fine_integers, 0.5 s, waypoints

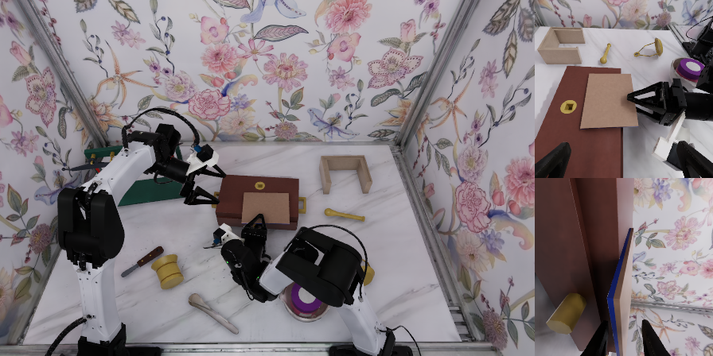R 350 -35 79, 97 -21 -13, 13 -1 99, 30. L 389 78 191, -12 -87 -48, -99 8 9, 94. Camera -144 -53 865, 64 0 -77, -1 -100 0
34994,-3452,7937,13922,11428,9904,2991,38890,7788,19053,15134,-15569,7988,9400

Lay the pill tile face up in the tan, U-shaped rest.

35464,-3363,7885,13848,11423,9983,0,38942,7782,19084,15111,-15663,7948,9400
